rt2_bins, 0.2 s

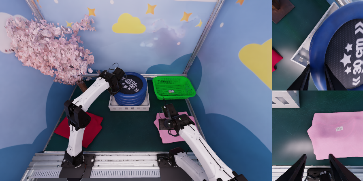R 190 -262 123, 29 -1 -96, 0 -100 1, 59. L 434 92 186, 37 6 -93, 60 -77 19, 37. Camera -53 -55 795, 63 -1 -77, 0 -100 1

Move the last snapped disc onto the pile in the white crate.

0 128 128 128 128 128 128 86 128 128 128 128 128 128 204
